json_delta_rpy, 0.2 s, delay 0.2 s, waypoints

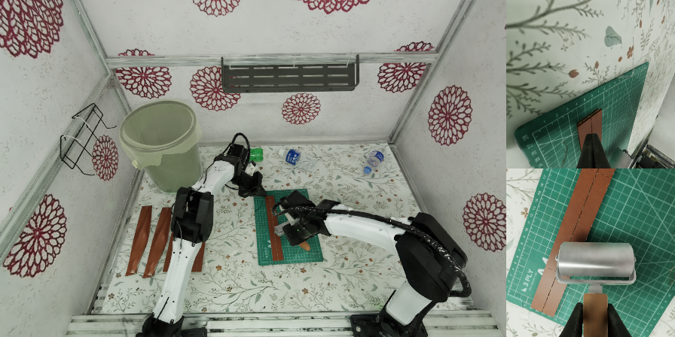R 277 -80 60, 26 16 -95, 39 -92 -5, 23. L 470 1 36, -6 -67 -74, -4 -74 67, 0. Camera -104 68 878, 64 -3 -77, -7 -100 -2

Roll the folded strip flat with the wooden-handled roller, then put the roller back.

{"right": {"position": {"x": -28.4, "y": 9.3, "z": 35.4}, "rotation": {"roll": 8.9, "pitch": -12.8, "yaw": 19.9}, "grip": 0.00}, "left": {"position": {"x": 3.8, "y": -5.2, "z": 9.2}, "rotation": {"roll": -1.7, "pitch": -1.1, "yaw": -0.3}}}
